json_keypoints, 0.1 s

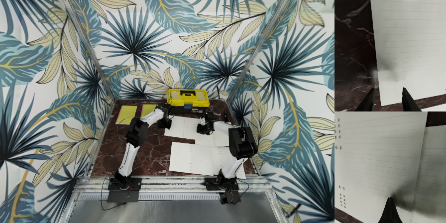R 370 -209 20, 29 32 -90, -7 -93 -36, 0. L 392 43 27, 3 -18 -98, -16 -97 17, 41. Camera -137 46 906, 63 -1 -78, 0 -100 1
{"right": {"points": [335.3, -247.4, 127.6, 370.8, -199.2, 23.1, 369.4, -217.8, 15.9]}, "left": {"points": [388.9, 65.0, 145.3, 387.0, 13.5, 32.7, 396.8, 73.0, 22.0]}}

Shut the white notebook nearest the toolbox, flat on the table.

{"right": {"points": [331.4, -248.1, 127.9, 365.1, -201.5, 22.1, 363.5, -220.6, 15.2]}, "left": {"points": [393.2, 75.4, 142.2, 382.0, 26.5, 28.9, 394.4, 86.0, 18.7]}}
